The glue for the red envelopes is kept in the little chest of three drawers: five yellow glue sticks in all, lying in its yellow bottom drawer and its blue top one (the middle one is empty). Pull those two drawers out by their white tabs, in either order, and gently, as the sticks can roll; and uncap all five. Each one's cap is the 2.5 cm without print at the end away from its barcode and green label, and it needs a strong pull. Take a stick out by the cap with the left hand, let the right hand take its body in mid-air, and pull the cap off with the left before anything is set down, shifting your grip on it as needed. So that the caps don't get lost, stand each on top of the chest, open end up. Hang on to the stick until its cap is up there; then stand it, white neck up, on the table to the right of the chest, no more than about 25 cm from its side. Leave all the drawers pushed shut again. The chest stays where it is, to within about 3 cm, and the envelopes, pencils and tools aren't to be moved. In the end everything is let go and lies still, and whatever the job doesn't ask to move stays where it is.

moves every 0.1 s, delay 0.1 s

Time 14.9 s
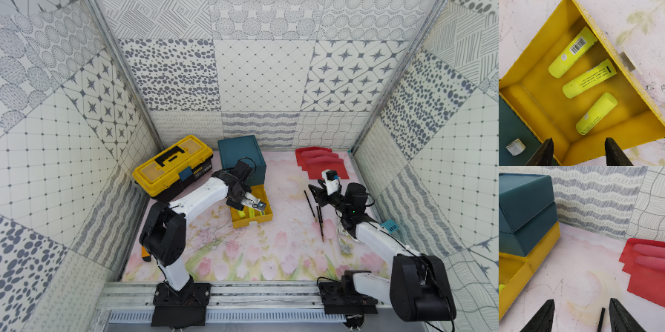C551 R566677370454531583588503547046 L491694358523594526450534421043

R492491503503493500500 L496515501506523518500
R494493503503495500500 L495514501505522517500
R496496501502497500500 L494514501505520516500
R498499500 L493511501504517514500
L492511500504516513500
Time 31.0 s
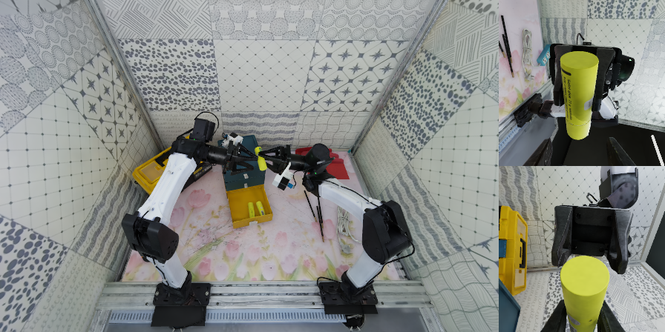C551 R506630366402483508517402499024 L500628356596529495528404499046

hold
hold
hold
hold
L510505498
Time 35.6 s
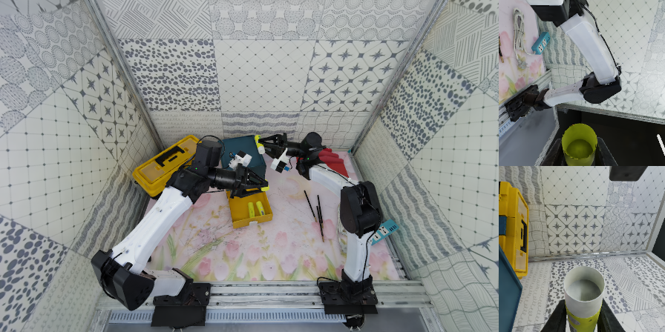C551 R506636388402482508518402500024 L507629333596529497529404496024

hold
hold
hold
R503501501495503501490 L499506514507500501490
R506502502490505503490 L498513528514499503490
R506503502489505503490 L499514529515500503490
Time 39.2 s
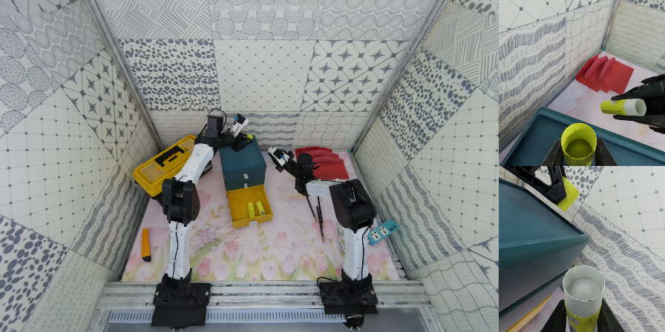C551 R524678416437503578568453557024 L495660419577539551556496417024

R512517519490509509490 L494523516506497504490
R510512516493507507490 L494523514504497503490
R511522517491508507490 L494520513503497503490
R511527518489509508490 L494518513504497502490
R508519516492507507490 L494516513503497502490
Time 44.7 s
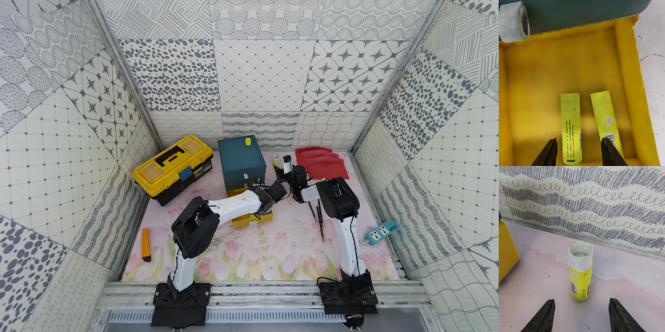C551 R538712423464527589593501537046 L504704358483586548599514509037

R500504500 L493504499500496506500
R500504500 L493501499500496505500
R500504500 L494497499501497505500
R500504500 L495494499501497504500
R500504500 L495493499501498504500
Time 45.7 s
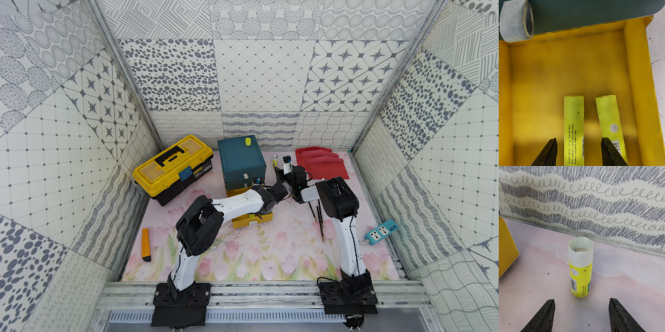C551 R538713423465528589593501537046 L503705358478585547598518513037

hold
hold
hold
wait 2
L498509506498500501500
L496517512497500503500
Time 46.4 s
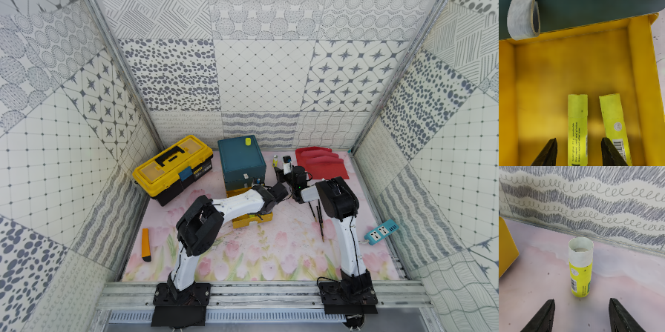C551 R538713423465528589593501537046 L502705358477585547597520513037

L493524516496500504500
L491527518496500505500
L491523516497500502500
L494518514
L496514511
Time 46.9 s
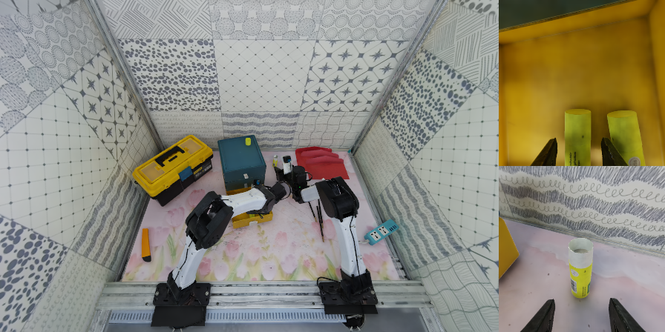C551 R538713423465528589593501537046 L500715363471586542596526513037

L497514508
L496514504
L495512501
L495509500
L495507500
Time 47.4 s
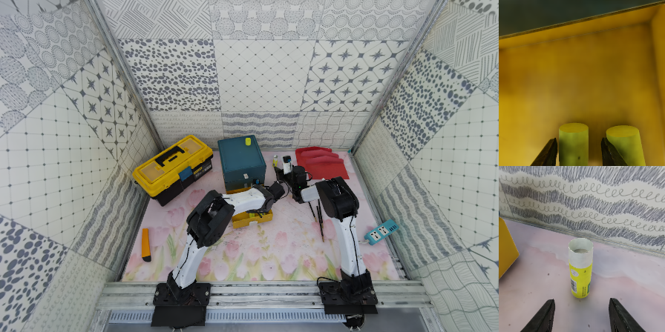C551 R538713423465528589593501537046 L500717365472585544596525513037

L495507499
L495507499
L496506499498500500464
L498504499499500500464
L500502498499500500477
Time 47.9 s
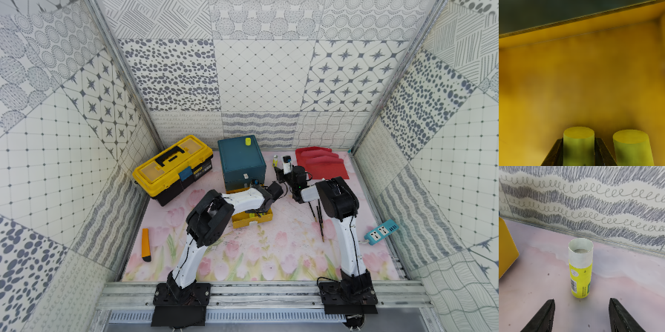C551 R538713423465528589593501537046 L499718365472586543596525513024

L500502498499500500477
L500502498499500500477
L501490499
L502478499
R498495495499498503500 L505463499
R497491491497497506500 L507450500
R497491490497497507500 L506451501
R496483483496495510500 L505447497503501496490
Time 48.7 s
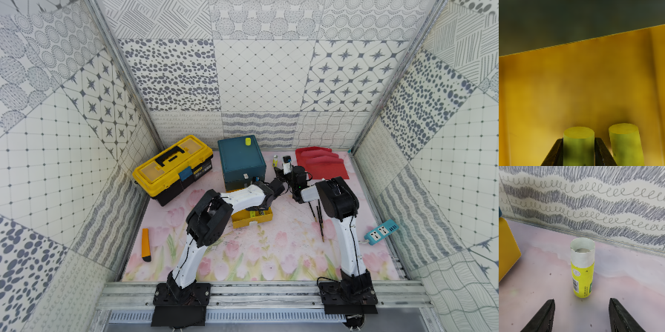C551 R537714422463529588592504538046 L500711366471586541596526512024

R495473478496494514500 L506442493503503494490
R495464477496493516500 L508437493504504492490
R494454474496491520500 L514425493506507486490
R492451469495490522500 L516420492507511481490
R491450462494488524500 L516419491506514478490
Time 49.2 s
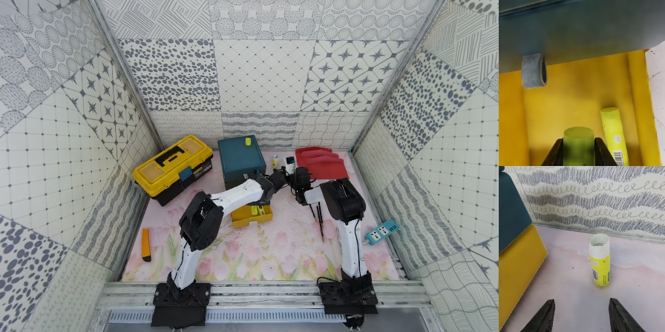C551 R536707414451528583587523543046 L502696364481588543598517507024

R488448458494487525500 L516420492506516476490
R487445456494486526500 L515427493504516476490
R488443454494485526500 L515432495503517476490
R488440452494485525500 L514434499502517475490
R488440450494484525500 L515430500503517473490
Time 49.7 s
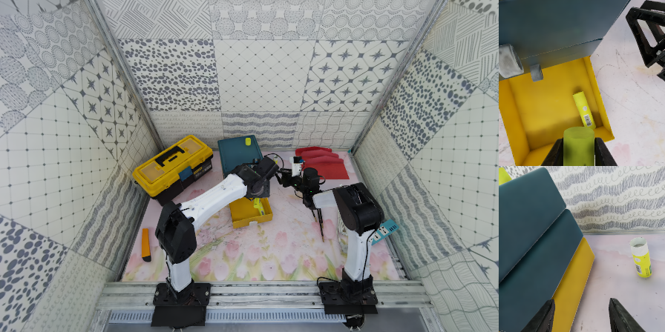C551 R532691398433520571569551551046 L505675361512589543599491490024

R487439449493484524500 L515428499504517472490
R486441447493483524500 L514428497504518471490
R486442446492483523500 L514430496504518471490
R486442445492482522500 L514431496504518471490
R485447449492483520500 L514436495505517473490
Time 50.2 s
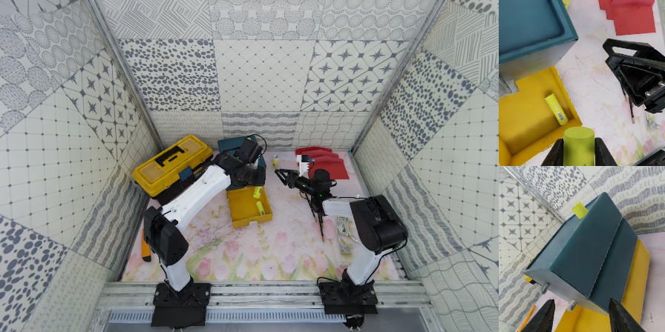C551 R528670382419505558543572554046 L507660363543583536590463476024

R486452452492483518500 L514439494505516474490
R489460458492485515500 L513443494506515476490
R490463460491486514500 L512441495506514476490
R490463461491485514500 L511441496507514475490
R490466464492487512500 L511444497507513477490
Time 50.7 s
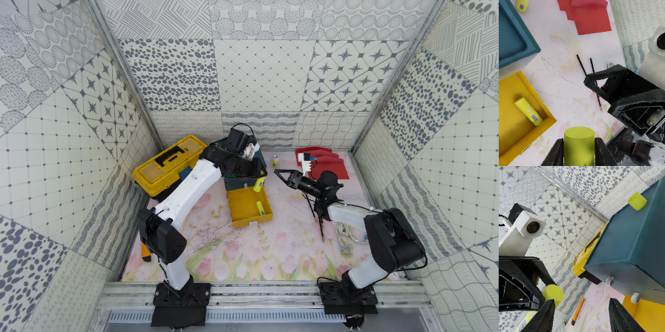C551 R523654369410492543518584552046 L509650364565571526575443467024

R491467466492487512500 L510449497506513477490
R492470470493487511500 L511452497506512478490
R493473473493488510500 L510456498506512480490
R495476477495490508500 L509461498506510482490
R492469476494488510500 L510459499506512479490
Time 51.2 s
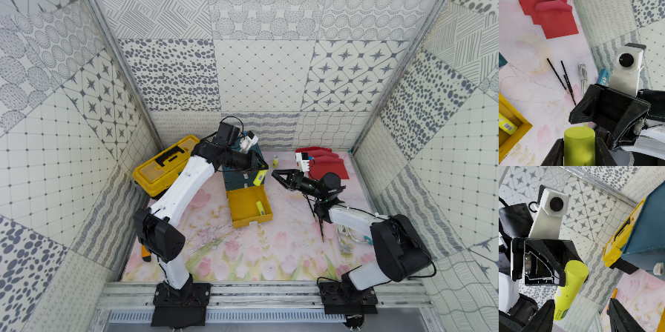C551 R520647361406486531500590543046 L510643364580557518559429462024

R490462475493485512500 L509456499505514476490
R492465479495487510500 L508462499505511480490
R497474485498492507500 L507470498504508485490
R500486490500496504500 L507473495505506490490
R500491492500497502500 L505476495505505492490
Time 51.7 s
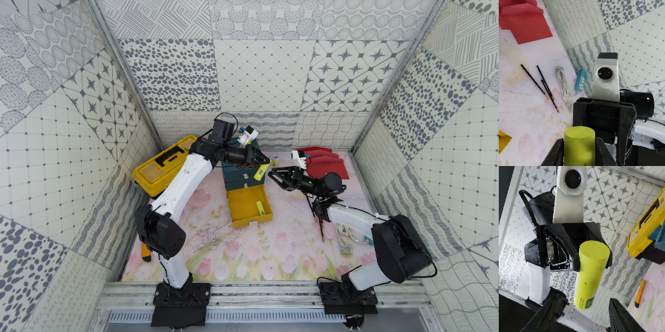C551 R517639356405479522487593535046 L511637365589543512544421457024

R500492493 L504480496505503494490
R500493494 L503481496505503495490
R501493495 L502483497505502496490
R501493496 L502485497504502497490
R501494496 L501487498503501498490
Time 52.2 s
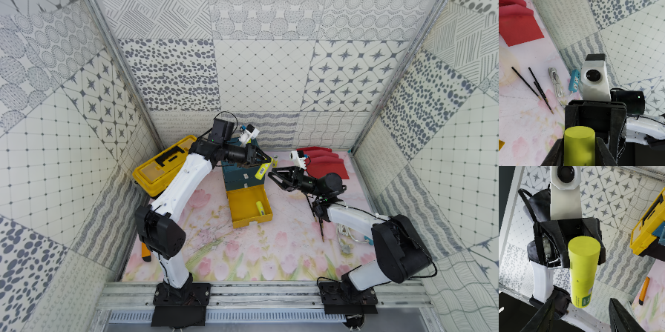C551 R517639355404478520486593534046 L512635365591540510540420455024

R501495497 L500490498
R501496498 L500496498
hold
hold
hold
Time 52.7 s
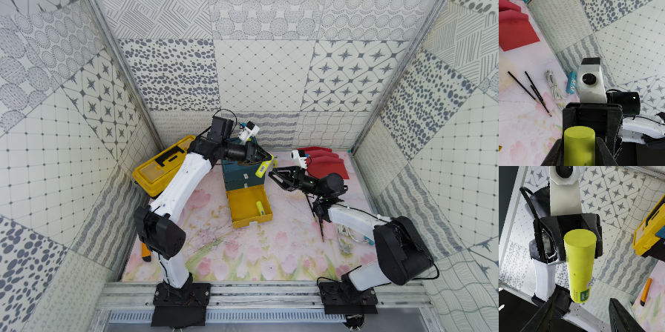C551 R517637355405477519485592535046 L512632365592538510538421453024

hold
R488497503
R477492504499498500500
R473492507
R476500512497501499500
R484509514496503498500 L500502500
R490508512497504498500 L502503499
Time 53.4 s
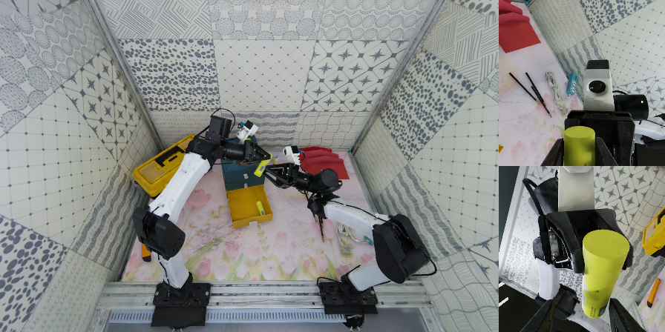C551 R509632354404476514483592536046 L511632365592538511538421453024

R495508511498504499500 L501503499
R497509511497504499500 L500503500
R497509510497503499500 L499503501
R498509509497503499500 L499502501
R498509508497502498460 L500502501
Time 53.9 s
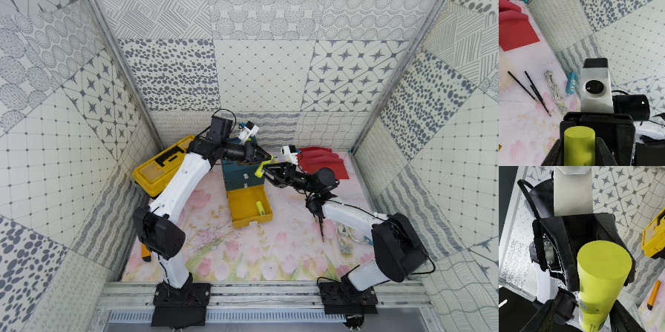C551 R509632355404476516484592536046 L512632365592538511538420453024

R498507506498501499460 L500502501
R499503503499501500475 L500502501
R500500501500501500477
R500500501500501500477
R500500501500501500477
L500501501500500499523
L500501501500500499523
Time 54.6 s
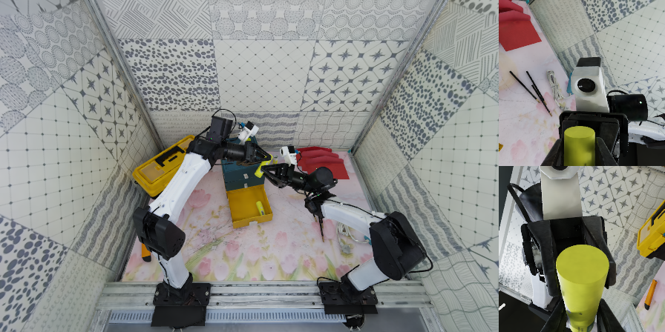C551 R508634356404478518485593534023 L511632365592539511539421453026

L500500500500500499520
L500497500
R500500498 L500496500
R500500498 L500496500
R500500498 L489493498
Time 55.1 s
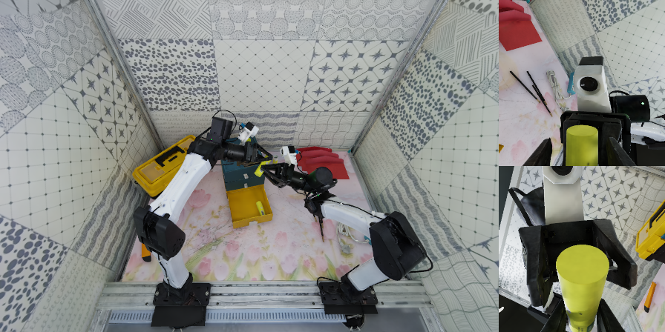C551 R508634357404478520486593534023 L512633365592539511539421454046

R500500498 L478490496
R499496506501496498490 L473488488499504497500
R498493513501494496490 L471486482499506495500
R498493515501493495490 L478486479500508494500
R499496514500493494490 L486490478500509495500
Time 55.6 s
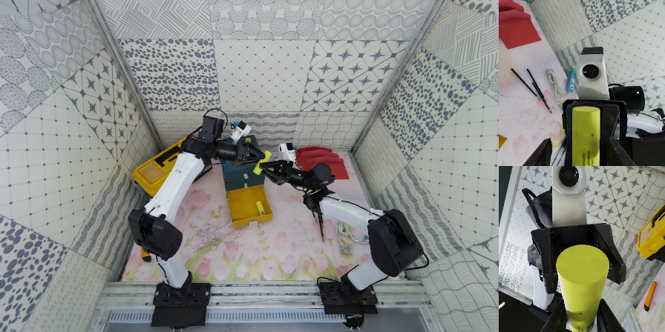C551 R507631360403479515486592536023 L504630364593535509535419453046

R499500511499493494490 L491495480499508496500
R499501510498494494490 L492499484497507497500
R500502509498495495490 L492500486497506497500
R500502508499496496490 L492498488498505497500
R500502508499496496490 L493498489498504497500
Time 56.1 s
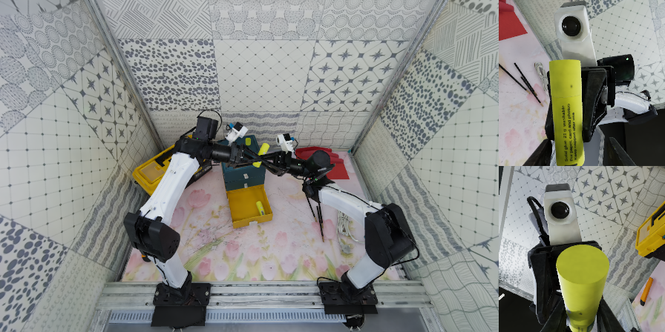C551 R506629364402484509488593535024 L501629359595531502528417452046

R500502509499496496490 L493499489498504497500
R501501509499496496490 L494498488498504497500
R502502507521501495490 L495497490495502498500
R502504503543506494490 L495497491492500499500
R502505503562510494490 L496497492488499499500
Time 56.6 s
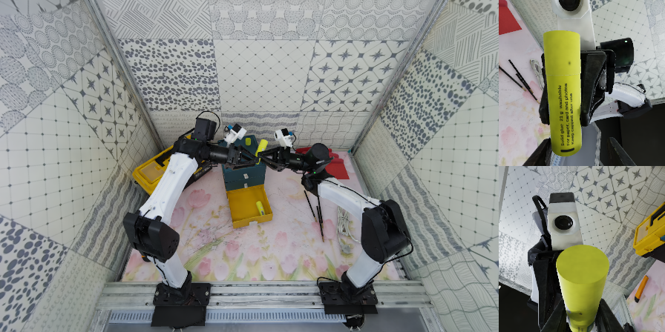C551 R505628366401486505490586549023 L500629358596529499526415453046

R503506504571513494490 L497496492485499499500
R503506506575515495490 L498493491484499498500
R503506507577516495490 L499492490484499498500
R503506507578516495490 L498493492484498499500
R503506506579516495490 L498494493485498500500
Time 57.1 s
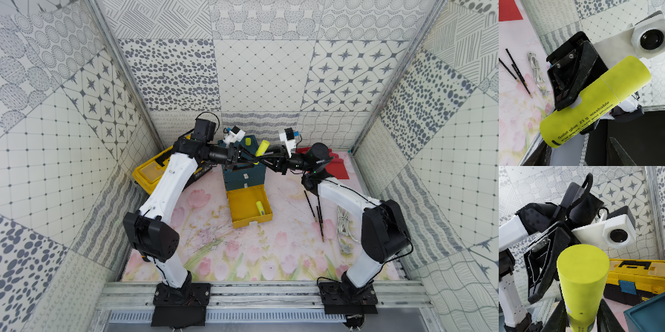C551 R505628365401486505504514599023 L500630358596529498527409468046

R503506506579516495490 L498494493484498500500
R503506506579516495490 L498494494484497500500
R503507506579516495490 L499494494485497499500
R503507507578516495490 L499494495485497500500
R503507507578516495490 L499494495485497500500
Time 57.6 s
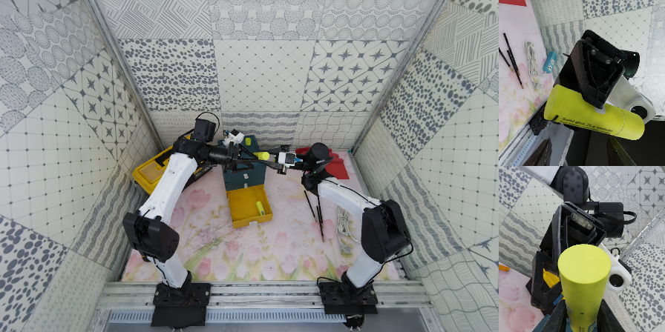C551 R505629365402483506517425564023 L500629357596529497529405485046

R503507507578516495490 L499495496485497500500
R503507506556512496490 L499495496489498500500
R503506506533508497490 L499495496493499499500
R503506506515505498490 L499495496496500499500
R503506506505504499490 L499495496
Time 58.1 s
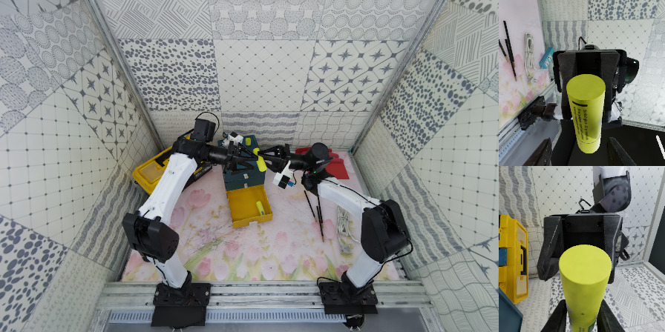C551 R505629365402482505518402501023 L500629357595529497529404497046

R503506506 L499495496
R503506506498502499490 L499495496
R502506506497502499490 L499496496
R501506505497501499490 L499496496
R500505503497501499490 L499497497
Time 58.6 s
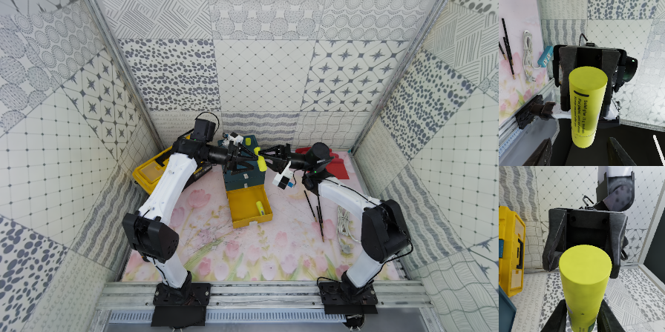C551 R506629366402482507518402498023 L500629357596529496529404498046

R500504502 L499498498
R500503501
hold
hold
hold
